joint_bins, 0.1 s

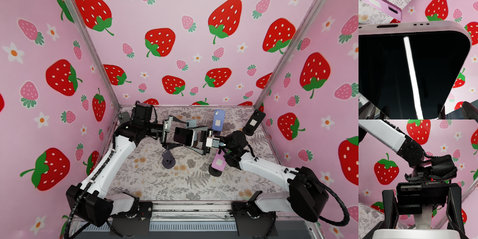R joints 40 78 44 56 -48 -21, 210 27 372, 1 97 25, 79 -16 59, 71. L joints -20 75 76 -39 63 -104, 237 59 360, 2 -96 -27, 76 -16 63, 95. Camera -114 70 888, 63 0 -77, 0 -100 0

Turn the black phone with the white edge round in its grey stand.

133 125 130 111 140 125 161 132 129 131 119 132 135 255
